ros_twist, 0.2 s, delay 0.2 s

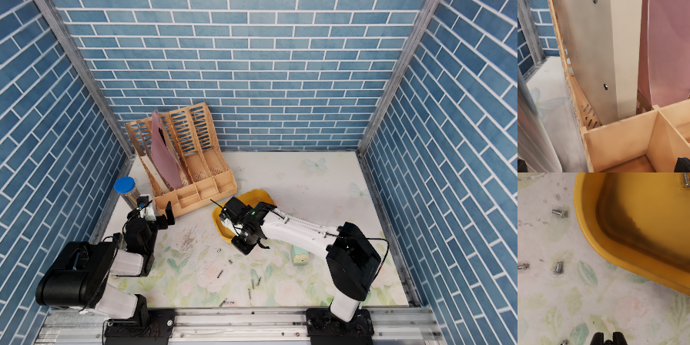R 223 -12 104, 15 19 -97, 79 -62 1, 9. L 361 323 118, 97 12 -20, 12 -99 -3, 93. Camera -122 -51 901, 63 -1 -77, -1 -100 1

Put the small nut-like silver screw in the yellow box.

right_twist: {linear: {x: 0.114, y: 0.057, z: 0.024}, angular: {x: -0.03, y: 0.01, z: -0.08}}
right_gripper: {position: 0.001}
left_twist: {linear: {x: 0.000, y: 0.000, z: 0.000}, angular: {x: 0.00, y: 0.00, z: 0.00}}
left_gripper: {position: 0.093}
